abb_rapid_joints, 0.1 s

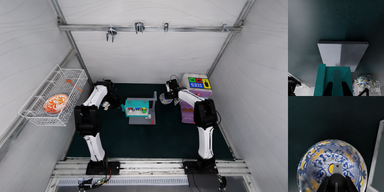R joints 17 125 99 -30 4 6, 532 -160 86, 55 9 -83, 16 -99 0, 25. L joints -2 111 97 -77 25 -91, 362 225 144, -2 -42 -91, 100 -1 -2, 10. Camera -125 64 865, 64 -2 -76, -1 -100 1
T_ROB_R: MoveAbsJ [16.6,124.9,98.7,-30.0,4.0,5.6], vmax, fine, tool0;
T_ROB_R: g_MoveTo 24.5;
T_ROB_L: MoveAbsJ [-2.4,110.6,97.0,-76.5,24.6,-91.5], vmax, fine, tool0;
T_ROB_L: g_MoveTo 10.1;

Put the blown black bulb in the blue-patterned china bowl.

T_ROB_R: MoveAbsJ [17.2,125.3,95.6,-26.4,4.3,5.9], vmax, fine, tool0;
T_ROB_R: g_MoveTo 13.7;
T_ROB_L: g_MoveTo 0.0;
